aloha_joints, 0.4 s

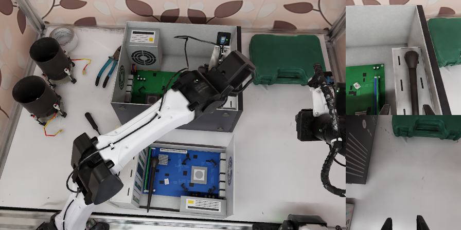R joints -2 60 66 -61 -2 -3, 267 -307 229, 57 3 -82, 4 -100 -1, 24. L joints -54 127 128 -50 -27 -34, 404 -110 222, 72 -20 -67, -20 -98 8, 31. Camera -3 1 857, 41 2 -91, 0 -100 -2
[-0.951, 2.216, 2.226, -0.871, -0.478, -0.588, 0.33, -0.026, 1.050, 1.144, -1.057, -0.041, -0.056, 0.26]

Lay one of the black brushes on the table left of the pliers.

[-0.965, 2.257, 2.283, -0.893, -0.460, -0.600, 0.35, -0.026, 1.050, 1.144, -1.057, -0.041, -0.056, 0.26]
